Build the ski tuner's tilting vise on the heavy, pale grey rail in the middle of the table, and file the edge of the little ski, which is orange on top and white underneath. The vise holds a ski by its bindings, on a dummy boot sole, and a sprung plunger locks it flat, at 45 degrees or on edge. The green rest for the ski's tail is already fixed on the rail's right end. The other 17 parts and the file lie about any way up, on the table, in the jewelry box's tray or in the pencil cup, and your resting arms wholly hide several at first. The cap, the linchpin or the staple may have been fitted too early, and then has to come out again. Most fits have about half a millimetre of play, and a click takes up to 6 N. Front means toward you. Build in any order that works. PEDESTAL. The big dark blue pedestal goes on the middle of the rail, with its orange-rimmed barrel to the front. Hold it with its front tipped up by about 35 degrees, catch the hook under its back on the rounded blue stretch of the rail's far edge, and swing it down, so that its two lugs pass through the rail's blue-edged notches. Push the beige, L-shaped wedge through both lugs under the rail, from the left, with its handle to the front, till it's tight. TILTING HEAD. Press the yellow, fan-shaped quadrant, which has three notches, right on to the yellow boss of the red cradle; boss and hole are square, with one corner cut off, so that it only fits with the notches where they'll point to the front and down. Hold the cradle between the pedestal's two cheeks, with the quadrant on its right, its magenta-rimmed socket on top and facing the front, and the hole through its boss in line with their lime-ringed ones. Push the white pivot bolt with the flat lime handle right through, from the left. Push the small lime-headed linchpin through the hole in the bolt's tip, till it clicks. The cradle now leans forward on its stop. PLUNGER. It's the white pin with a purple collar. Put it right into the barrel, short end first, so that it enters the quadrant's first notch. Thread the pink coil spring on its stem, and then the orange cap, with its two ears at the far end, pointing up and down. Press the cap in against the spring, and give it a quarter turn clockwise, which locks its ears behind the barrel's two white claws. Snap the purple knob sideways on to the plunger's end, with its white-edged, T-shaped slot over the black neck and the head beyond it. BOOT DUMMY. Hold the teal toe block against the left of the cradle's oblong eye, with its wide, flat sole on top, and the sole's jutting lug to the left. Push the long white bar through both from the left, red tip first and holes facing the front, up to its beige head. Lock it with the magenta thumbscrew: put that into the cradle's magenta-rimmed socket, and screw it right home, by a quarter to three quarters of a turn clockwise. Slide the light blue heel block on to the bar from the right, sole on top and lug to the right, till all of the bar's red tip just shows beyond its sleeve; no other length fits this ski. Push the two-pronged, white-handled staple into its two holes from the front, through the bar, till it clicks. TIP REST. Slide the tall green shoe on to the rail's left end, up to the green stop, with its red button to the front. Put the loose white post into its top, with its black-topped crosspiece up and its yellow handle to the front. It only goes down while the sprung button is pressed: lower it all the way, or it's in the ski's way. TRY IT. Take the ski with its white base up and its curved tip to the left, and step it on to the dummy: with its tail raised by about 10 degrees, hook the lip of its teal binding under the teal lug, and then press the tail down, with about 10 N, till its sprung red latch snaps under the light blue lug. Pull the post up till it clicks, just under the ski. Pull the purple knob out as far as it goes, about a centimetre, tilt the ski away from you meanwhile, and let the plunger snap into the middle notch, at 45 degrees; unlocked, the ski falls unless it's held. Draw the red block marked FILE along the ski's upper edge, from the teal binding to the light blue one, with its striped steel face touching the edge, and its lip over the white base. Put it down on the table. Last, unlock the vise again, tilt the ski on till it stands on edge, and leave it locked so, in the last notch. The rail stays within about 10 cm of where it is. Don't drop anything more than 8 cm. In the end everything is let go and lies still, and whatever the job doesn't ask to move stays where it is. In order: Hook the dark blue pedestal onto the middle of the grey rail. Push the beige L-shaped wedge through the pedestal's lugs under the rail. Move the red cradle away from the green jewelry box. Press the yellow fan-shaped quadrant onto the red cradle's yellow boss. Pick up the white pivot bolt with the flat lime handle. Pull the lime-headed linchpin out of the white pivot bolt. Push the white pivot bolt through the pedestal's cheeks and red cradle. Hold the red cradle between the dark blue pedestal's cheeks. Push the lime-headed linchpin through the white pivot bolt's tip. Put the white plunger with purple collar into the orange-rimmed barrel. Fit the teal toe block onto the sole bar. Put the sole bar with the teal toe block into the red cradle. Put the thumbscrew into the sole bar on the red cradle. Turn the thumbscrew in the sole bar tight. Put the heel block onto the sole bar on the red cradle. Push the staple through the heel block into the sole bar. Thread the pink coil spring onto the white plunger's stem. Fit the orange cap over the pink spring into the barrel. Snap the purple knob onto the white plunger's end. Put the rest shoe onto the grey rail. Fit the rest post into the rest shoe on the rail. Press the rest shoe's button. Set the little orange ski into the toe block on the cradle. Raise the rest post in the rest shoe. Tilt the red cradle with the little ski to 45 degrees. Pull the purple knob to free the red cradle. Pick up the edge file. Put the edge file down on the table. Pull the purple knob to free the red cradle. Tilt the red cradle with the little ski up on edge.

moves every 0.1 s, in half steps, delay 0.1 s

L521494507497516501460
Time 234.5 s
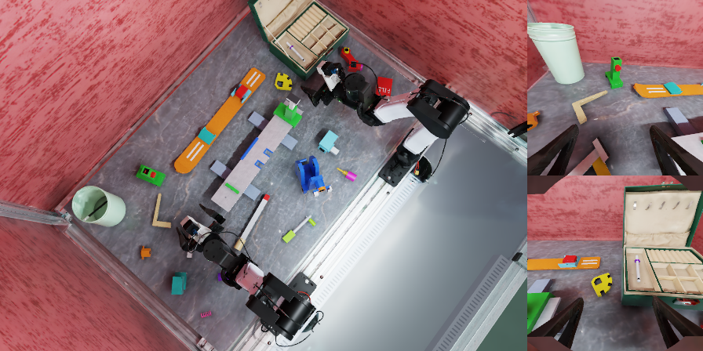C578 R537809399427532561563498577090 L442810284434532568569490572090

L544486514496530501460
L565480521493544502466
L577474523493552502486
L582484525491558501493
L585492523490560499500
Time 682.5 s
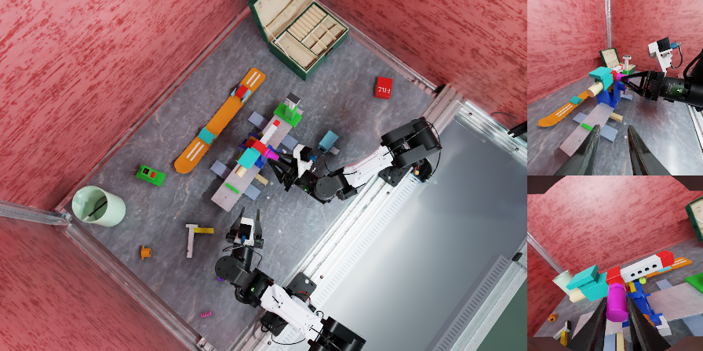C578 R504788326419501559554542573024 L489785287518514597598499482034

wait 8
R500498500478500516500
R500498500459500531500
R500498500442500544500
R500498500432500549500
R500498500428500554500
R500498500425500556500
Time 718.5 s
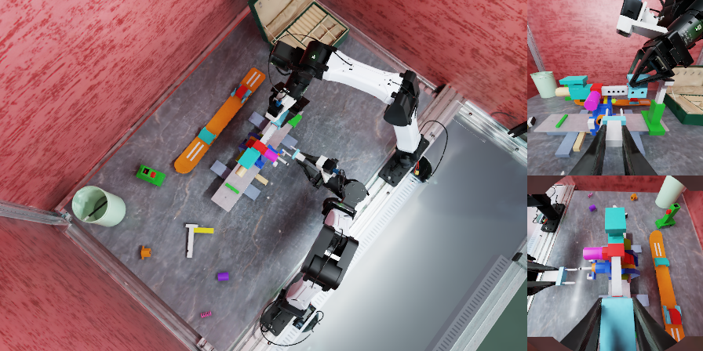C578 R507781349458572445419499559036 L524787326419498559559499581017

R489502488
R489504488
R489504488
R489504490
R490504491
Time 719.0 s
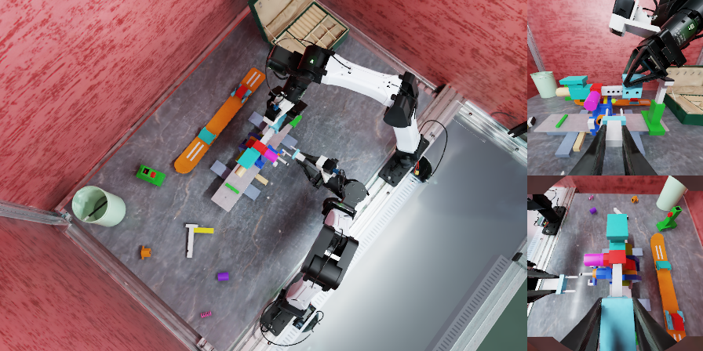C578 R506781346458572444420500559036 L524787326419498559559499581017

R487506487
R485504487
R485504487
R483504486
R482504484
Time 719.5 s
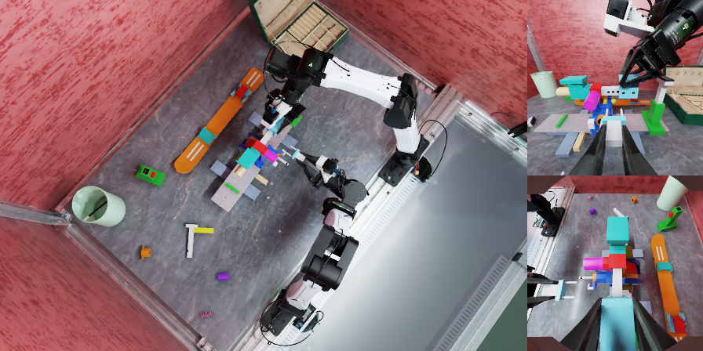C578 R504781344459572445420500560036 L524787326419498559559499581017

R484504484
R482504484
R482504484
R484504484
R482502484
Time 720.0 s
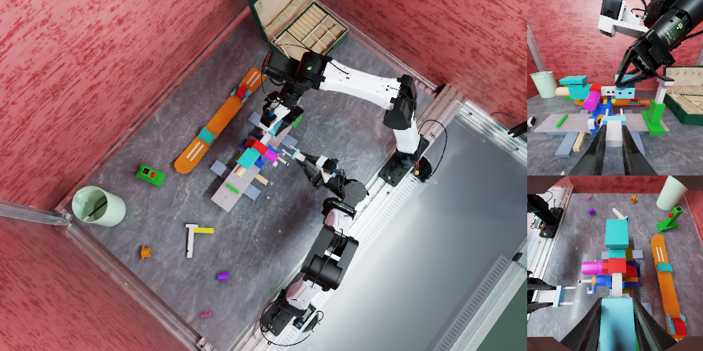C578 R503781342458573446420499560036 L524787326419498559559499581017

R484502484
R484502484
R485502487
R487502489
R489502490
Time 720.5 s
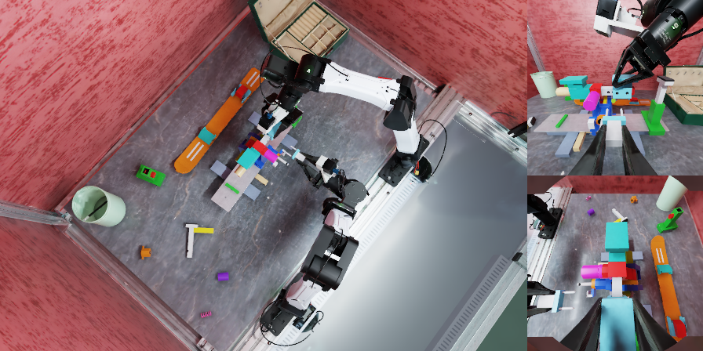C578 R502781341458573446421500561036 L524787326419498559559499581017

R489502490
R489502490
R488502492
R491502495
R496502499
hold
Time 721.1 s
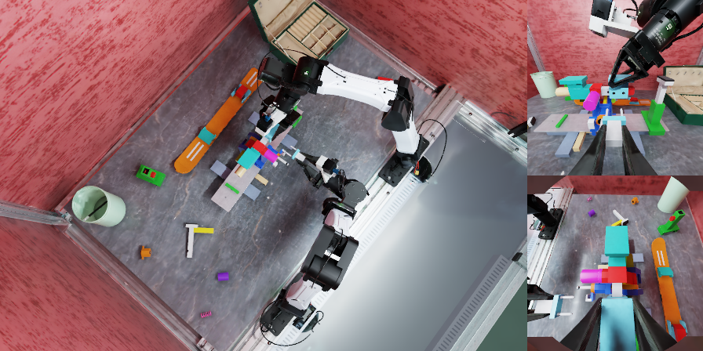C578 R501781340459573445420499560036 L524787326419498559559499581017

R499502504
R499502504
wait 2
R501502504
R501502504
R501500504
hold
R499502502500500500514
R499502502503500499512
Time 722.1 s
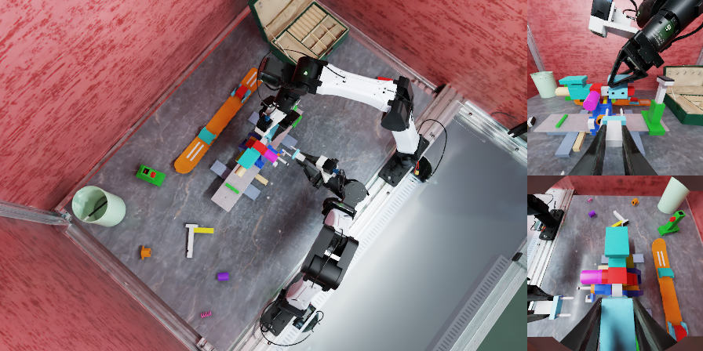C578 R500781339459572445420500559036 L524787326419498559559499581017

R499502502503500499511
R501506504
R502508507
R502508507
R502508507
R503506505
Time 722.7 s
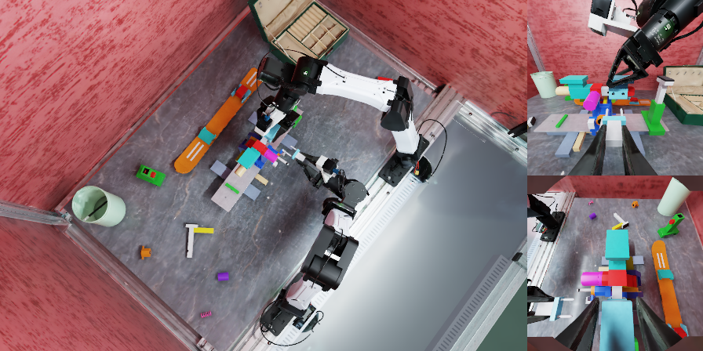C578 R500781339458571444419500559047 L524787326419498559559499581017

R503504505
R501502504
hold
hold
hold
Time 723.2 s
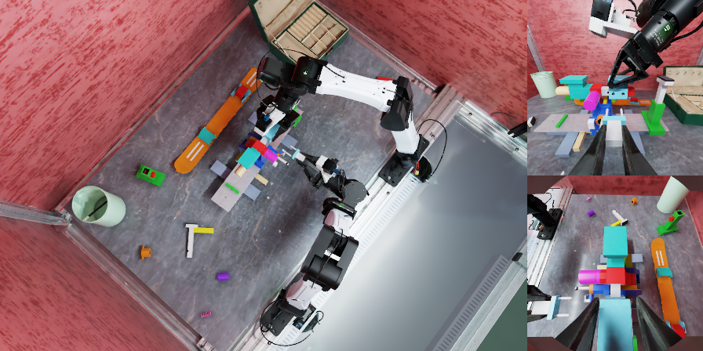C578 R500781340458573446420499560047 L524787326419498559559499581017

hold
hold
R513478517500504500500
R525456533500506500500
R528454532500506500500
R538444531500514500500
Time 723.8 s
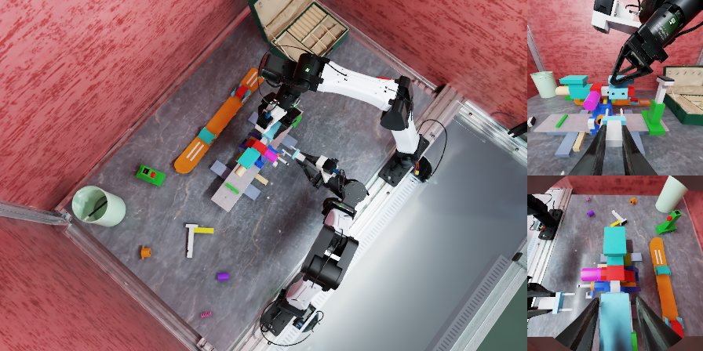C578 R501777344457573447421498562047 L524787326419498559559499581017

R551442518499522496500
R551434510499524496500
R561418511501534496500 L481498521
R565418513499542496500 L464498541503502499490
R555436513500538494500 L461498542
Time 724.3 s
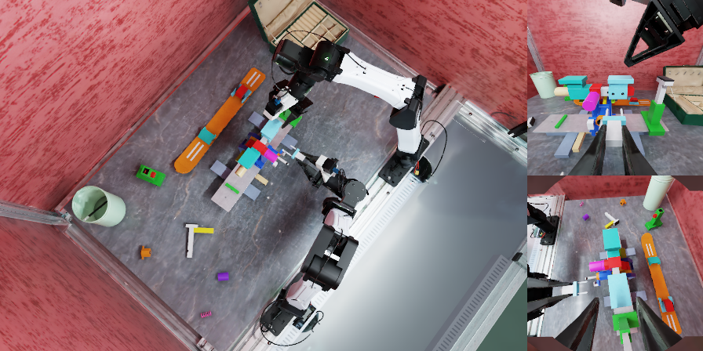C578 R509766347451574454431499573047 L522786328419498559559499581017

R558444515498542493500 L469502536
R562452518499548491500 L482506530
R569460522499556489500 L483504528
R574460524501560492500 L479502527
R574476526500560494500 L481502519
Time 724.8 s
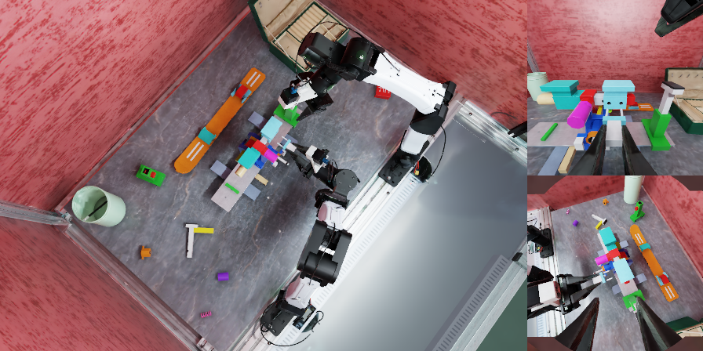C578 R521756349444577470454501589047 L516786334419498559559498581017

R569494528500562494500 L490500511
R562518530500562494500 L498502506
R555530530501562496500
R553544532505560497500
R548550534506558500500
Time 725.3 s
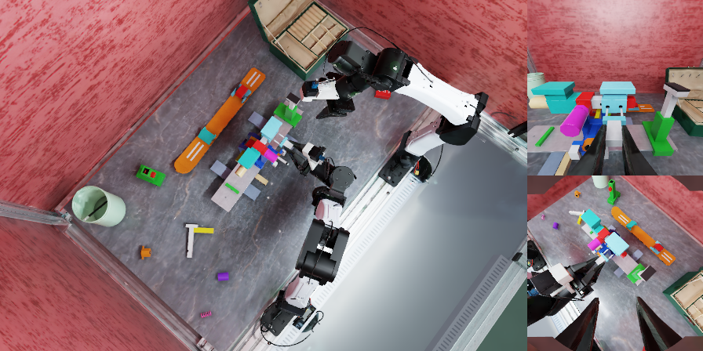C578 R536761352444582489488504599047 L515787335420498560560499580017

R530534531507546504500
R522536528506542506500
R519540527508540509500
R526550523506540506500
R522542522508536509500
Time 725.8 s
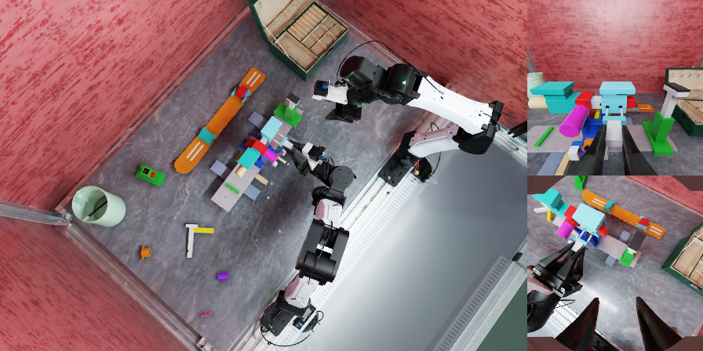C578 R545774356448585505514503599047 L515787335420498560560498580017

R512528521507530511500
R507520519507524511500
R503514516507520511500
R502512513508516509500
R503510511508514509500
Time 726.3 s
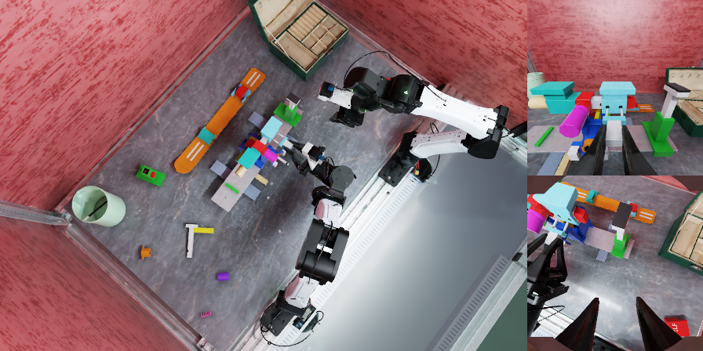C578 R549780358450585513527501596047 L515787335420498560560498580017

R501508511506512508500
R501508509506512508500
R501508509506512508500
R501506509506510508500
R499502508505508510500
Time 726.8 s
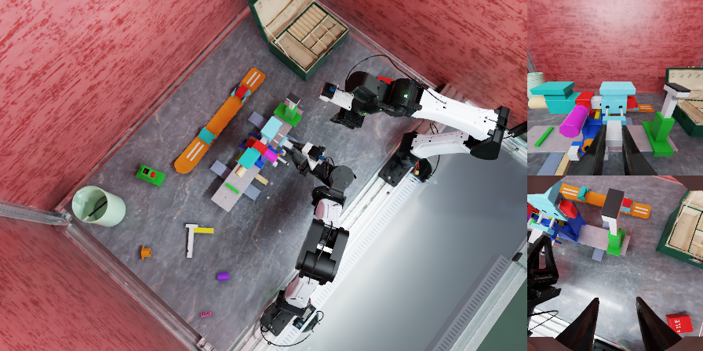C578 R550783358451586517533500594047 L515787335420498560560498580017

R496496507505506510500
R496494507505504510500
R496494507506504508500
R496494505506502508500
R496494505506502508500
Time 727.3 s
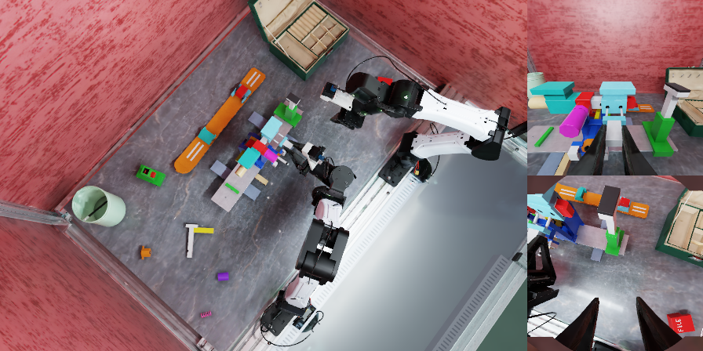C578 R551784359451585518534500594047 L515787335420498560560498580017

R497494503504502508500
R495496503
R496500501
hold
hold
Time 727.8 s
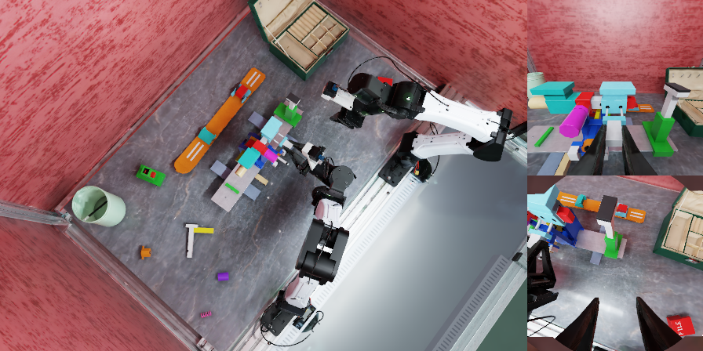C578 R550783359448583520535500594047 L515787335420498560560498580017

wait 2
L497502501
L497504503498498499490
L494502504
L494502506
L492502506
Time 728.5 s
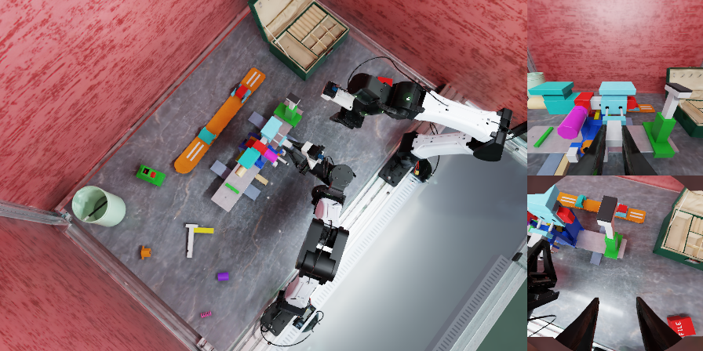C578 R550783359448583520535500594047 L514787336419498559559499581017

L492502506
L494502506
L496502507
L496502507
L494502506
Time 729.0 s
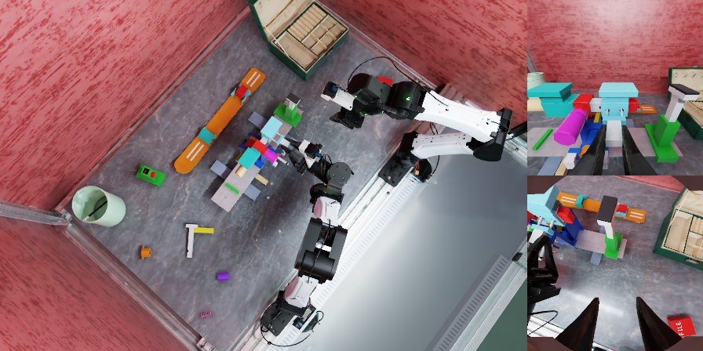C578 R550783359448583520535500594047 L512787337419498559559499581017

L494500506
L492500506
L491500508
L489500507
L489500507
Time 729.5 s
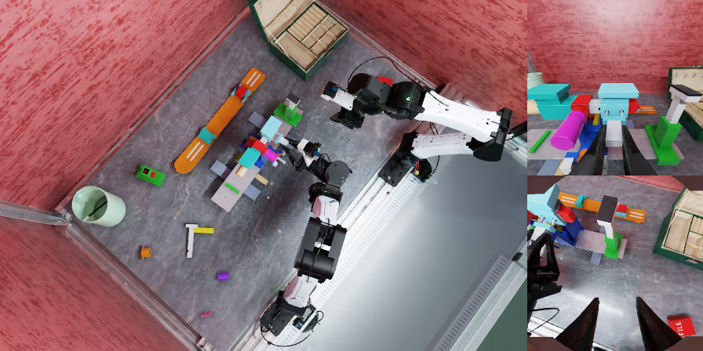C578 R550783359448583520535500594047 L511787338419498559559499581017

L492500506
L494500504
L497500503
L497500503
hold
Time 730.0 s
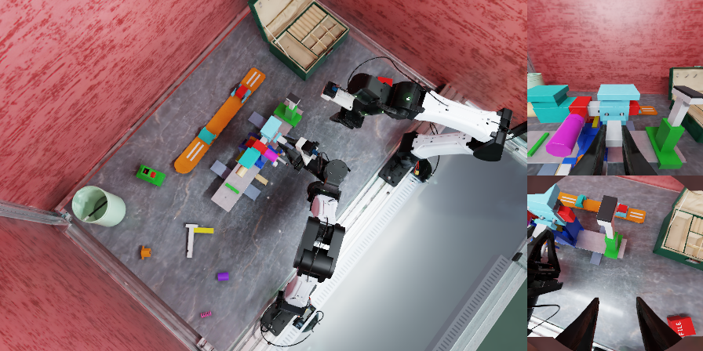C578 R550783359448583520535500594047 L510787338419499559559499581017

L494500504
L492500506
L489500509
L489500509
L486500506502498501490
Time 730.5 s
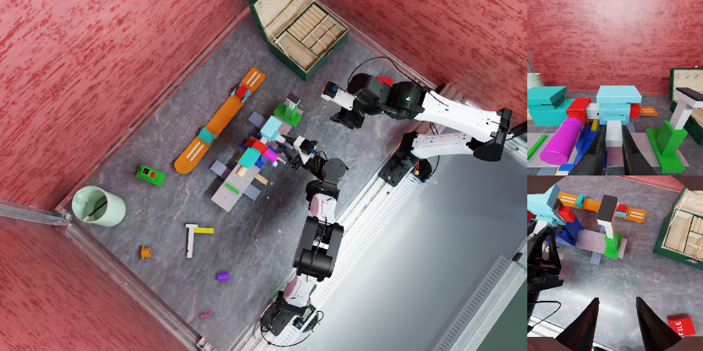C578 R550783359448583520535500594047 L509787340419499559559499581017

L485500501
L485500501
L479500500500496500490
L475500498499494502490
L473500500499494502490
L475502498499494502490
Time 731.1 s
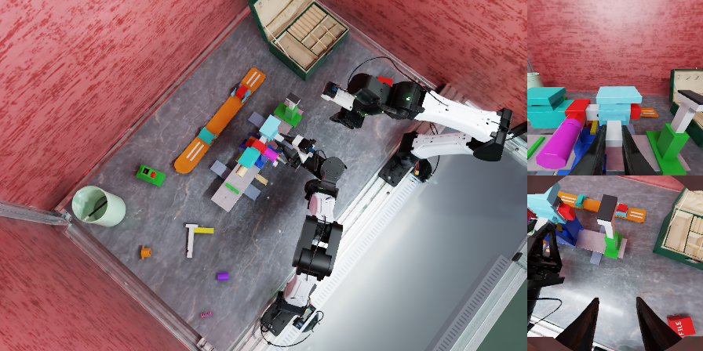C578 R550783359448583520535500594047 L508787340419498559559498581017

L475502498500494500490
L475502498500494500490
L475502498500494500490
L475502498
L475502498
L475502498
L475502498
L471502499500492500490
L465500499500492500490
L461500498500490500490
L463500498500492500490
L463500498500492500490
L463500498500492500490
L463500498500492500490
L463500498500492500490
L463500498500492500490
L463500498500492500490
L463500498500492500490
L476500496500494500490
L486502498500496500490
L495502496500498500490
L501502496
L506502496500500500490
L512504495
L512504495500502500490
L518504495
L521502494500504500490
L519502493
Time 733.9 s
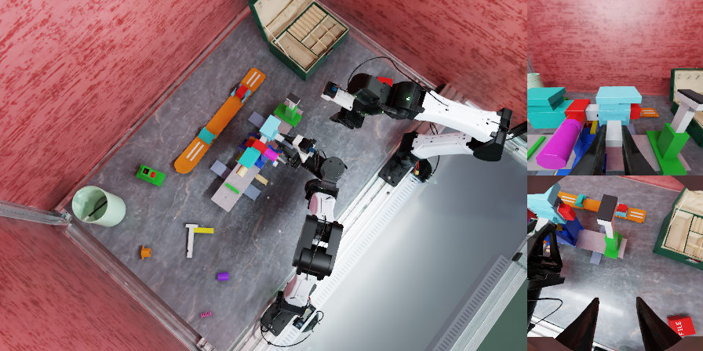C578 R550783359448583520535500594047 L509787340419498559559499581017

L517502493
L514502494
L514502494
L514502494
L514502494
L513502494
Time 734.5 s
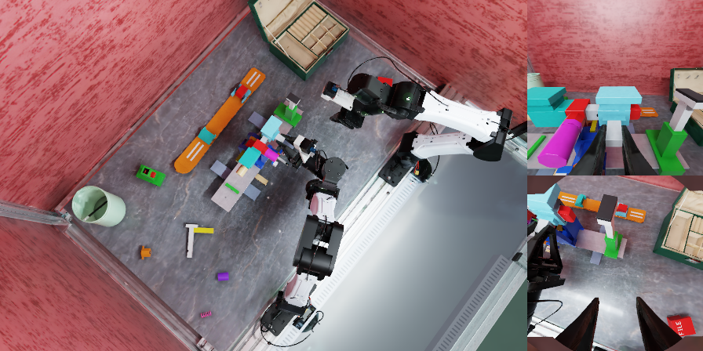C578 R550783359448583520535500594047 L510787340419498559559499581017

L510500495
L508500496
L507500498
L507500498
L504500499
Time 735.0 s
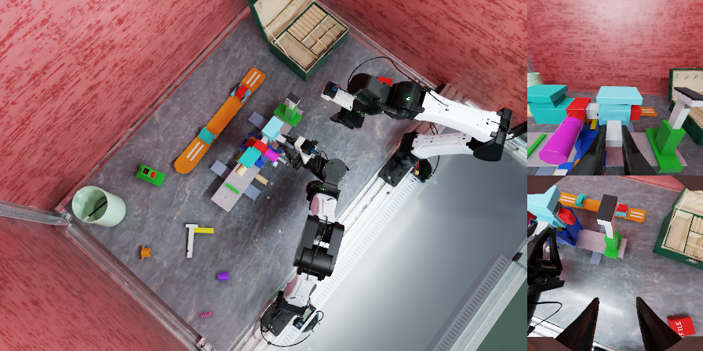C578 R550783359448583520535500594047 L510787339419498559559498581017

L504500499
L500500500498500499514
L494500500500498500512
L489500503500498500510
L477496501
L474494502500494500500
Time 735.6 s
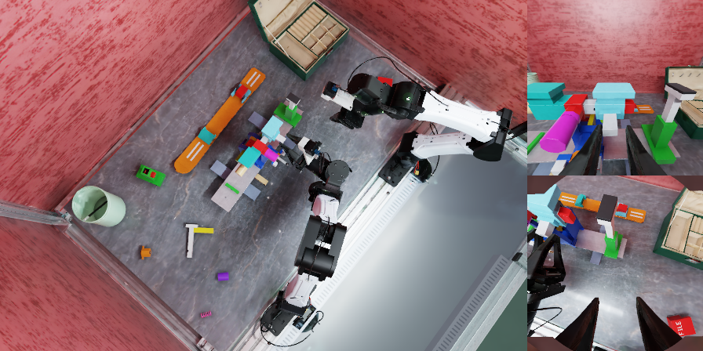C578 R550783359448583520535500594047 L512788339421498561561499579028

L474494502500494500500
L474494502500494500500
L475494500502494501500
L475494500502494501500
L477492501502494501500
L485492501
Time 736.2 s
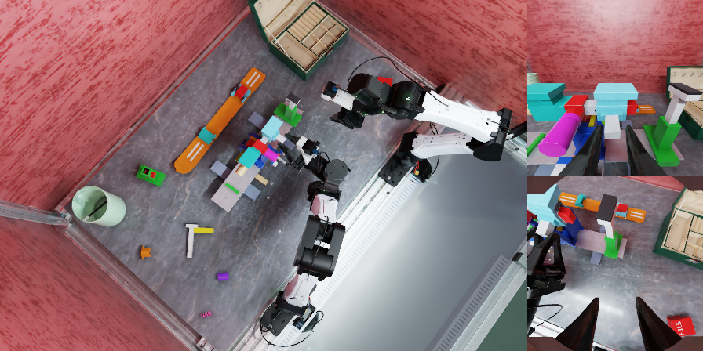C578 R550783359448583520535500594047 L510788339420498560560499580028

L493494502
L499492502
L499494502
L499494502
L499496502
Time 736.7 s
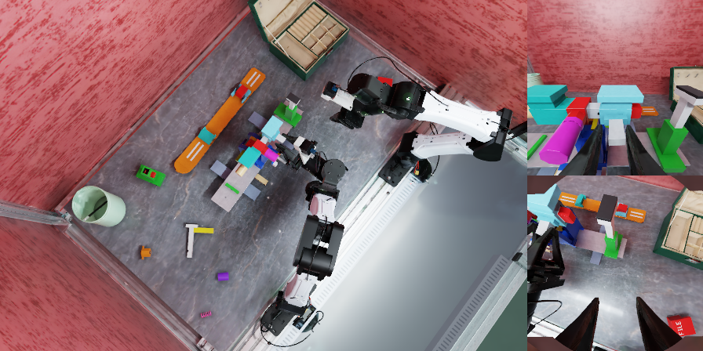C578 R550783359448583520535500594047 L509788339419498559559499581028

hold
hold
hold
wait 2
R504510482487502506500 L525500481
R509520465477502514500 L548498463
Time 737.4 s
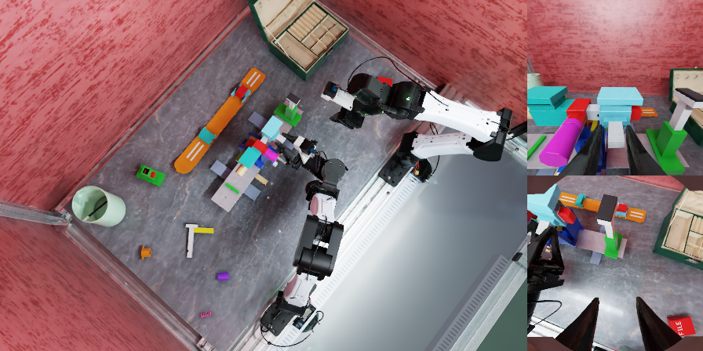C578 R550784359448583520535500594047 L509787339419498559559498581028

R509518465476504515500 L546498460
R504508461472504521500 L535488438494496498500
R496504459469504526500 L513470420494490498500
R496508459469504524500 L501462412494488498500
R497508457469502524500 L482466412492484499500
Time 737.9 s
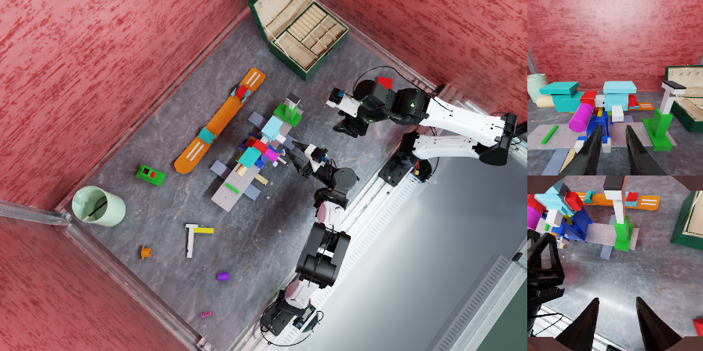C578 R554790351442581506536518591047 L516783330419498559559499581028

R493502458469502524500 L468482416485484501500
R493504456469502524500 L452490415479482501500
R494498467474502521500 L459498430480486502500
R495498465474502521500 L451504430480486502500
R493498462474502523500 L444518427476484503500
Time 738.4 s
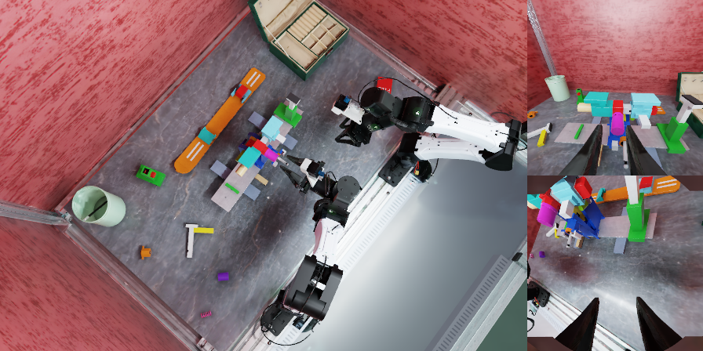C578 R555793344435575495535537586047 L511775318415502553553501585028

R496504459472502522500 L433518420474484502500
R494500467477502520500 L448514433480486502500
R491496468477502520500 L447518428479488500500
R492498466474502521500 L448526426477488499500
R496502459472502522500 L438524417475486498500
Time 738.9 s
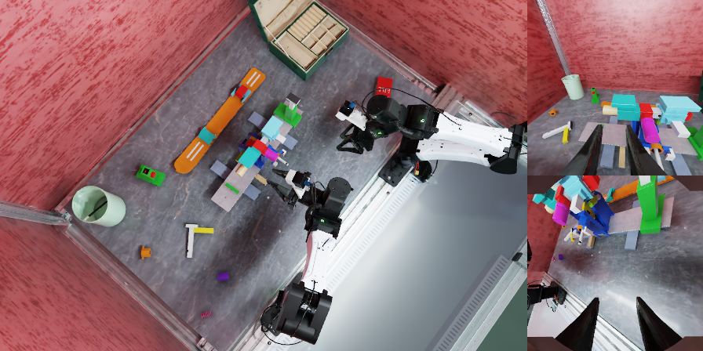C578 R556797338428567486532552579047 L500774307411508546546507588028

R496496467477500520500 L451522430479490500500
R494494467474500521500 L454526428480490498500
R491494468474502523500 L452530426478490495500
R496500459471502524500 L443528416479488493500
R495492469477500520500 L456524429483490494500
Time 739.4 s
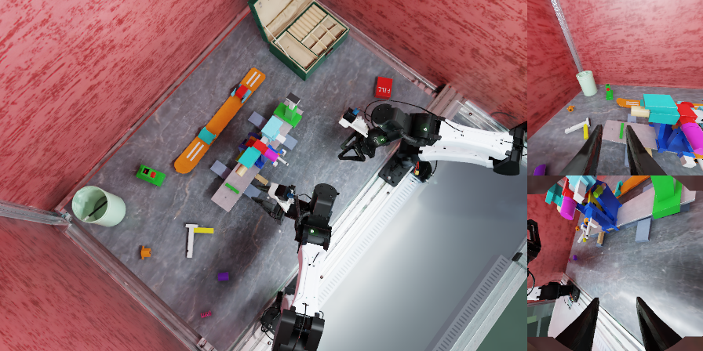C578 R557801330422558476528566570047 L489774295408514538539511591028

R490482484484502516500 L460528428481490494500
R489476496490502511500 L461532426479490493500
R490480499494502511500 L450534413478488491500
R492484499497500510500 L463528425482492492500
R494486500499500508500 L467530426482492492500
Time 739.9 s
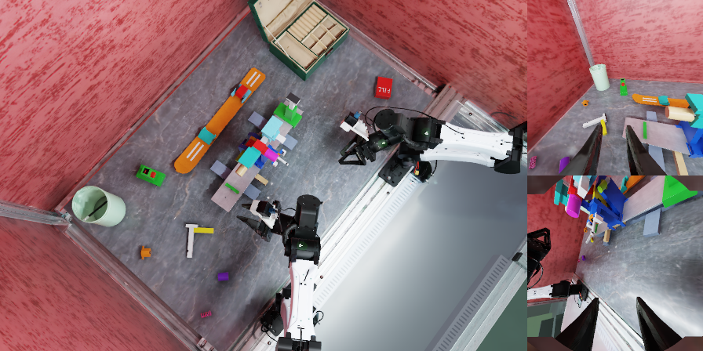C578 R557801328420553473526572565047 L480775281407521529533513594028

R494488500500500506500 L468536424480490489500
R496492499 L459540413478488489500
R497496501 L470534429482492490500
L475536429480492489500
L475540427479492487500
